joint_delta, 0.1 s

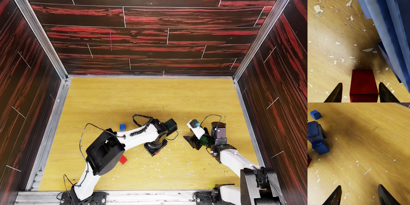R joints 2 75 23 9 -34 -27, 299 -194 82, 56 59 -59, 72 -70 -1, 56. L joints -55 123 91 -58 1 -94, 234 -21 31, -1 2 -100, 64 -77 -2, 49. Camera -82 14 970, 54 -3 -84, -1 -100 3

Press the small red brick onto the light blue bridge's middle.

R500500500500500500501 L500499501502502499458
